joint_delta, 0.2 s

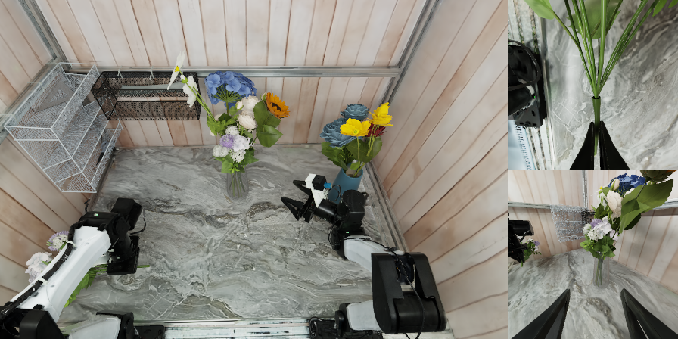R joints 1 81 28 52 -54 -1, 345 -168 226, 58 82 -1, 82 -58 -2, 71. L joints -7 70 51 -73 -8 -101, 174 307 113, -2 14 -99, 100 8 -1, 6. Camera -117 -42 901, 63 -2 -77, -3 -100 0

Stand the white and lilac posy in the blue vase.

R500500500500500500499 L497502506493501491494
